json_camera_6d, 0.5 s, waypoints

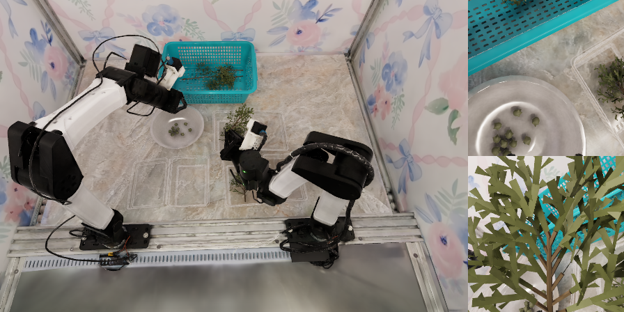R -14 -73 829, -37 -78 50, 73 8 67, 7. L -173 -166 841, 39 3 92, 85 36 -38, 38. Camera 838, 0 -46 -89
{"right": {"position": [-0.014, -0.073, 0.829], "rotation": [0.570, -0.617, -0.542, 0.734, 0.085, 0.674], "gripper": 0.007}, "left": {"position": [-0.173, -0.166, 0.841], "rotation": [0.341, -0.933, -0.116, 0.854, 0.359, -0.376], "gripper": 0.038}}

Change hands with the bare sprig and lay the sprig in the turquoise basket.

{"right": {"position": [-0.014, -0.073, 0.829], "rotation": [0.568, -0.618, -0.544, 0.735, 0.083, 0.673], "gripper": 0.000}, "left": {"position": [-0.085, -0.144, 0.745], "rotation": [0.604, -0.736, -0.305, 0.539, 0.660, -0.524], "gripper": 0.054}}
